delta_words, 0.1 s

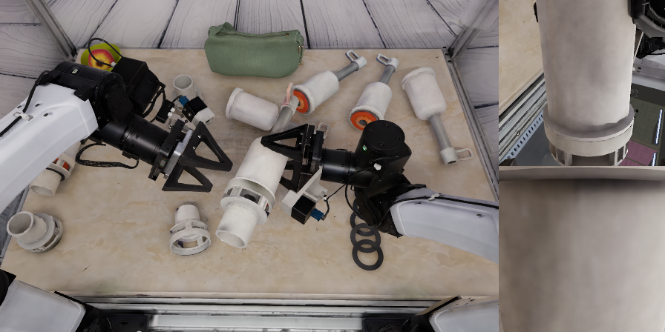R 29 497 283, -97 6 22, -2 -99 16, 70. L -64 457 225, 86 42 -30, 43 -90 -3, 85. Camera 695, -1 88 47, 100 1 0

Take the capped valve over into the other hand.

R right 0 tipaway 0 close 16 L right 34 down 12 away 27 tipaway 1 ccw 3 open 1
